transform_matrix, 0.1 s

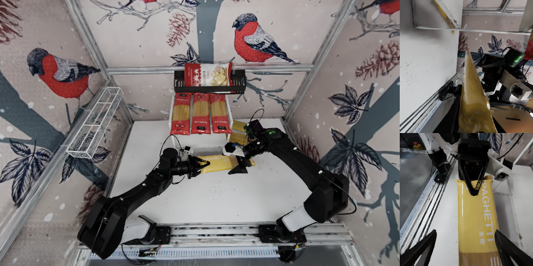R 247 -63 240, -12 75 -65, 99 16 0, 94. L 247 33 222, 21 -96 -20, 12 -18 98, 26. Camera -118 58 900, 64 0 -77, -1 -100 -1
right matrix: -0.105 0.987 -0.124 0.247 0.643 0.162 0.748 -0.063 0.758 -0.002 -0.652 0.240; gripper: 0.094
left matrix: 0.971 0.123 0.207 0.247 0.227 -0.177 -0.958 0.033 -0.081 0.976 -0.200 0.222; gripper: 0.026

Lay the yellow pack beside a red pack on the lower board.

right matrix: -0.088 0.989 -0.121 0.248 0.670 0.148 0.727 -0.076 0.737 -0.018 -0.675 0.243
left matrix: 0.988 0.038 0.152 0.236 0.156 -0.139 -0.978 0.029 -0.016 0.990 -0.143 0.240; gripper: 0.000
